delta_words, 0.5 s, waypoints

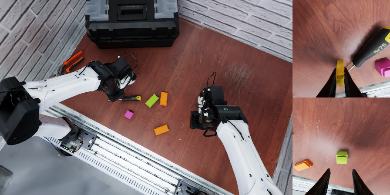R 218 689 48, 0 100 -1, 100 0 -10, 49. L -148 722 185, -1 100 0, 57 1 -82, 15. Camera 754, -1 97 22, 100 1 0

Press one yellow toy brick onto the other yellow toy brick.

R right 0 open 1 L right 2 up 24 away 1 tipnear 1 close 15
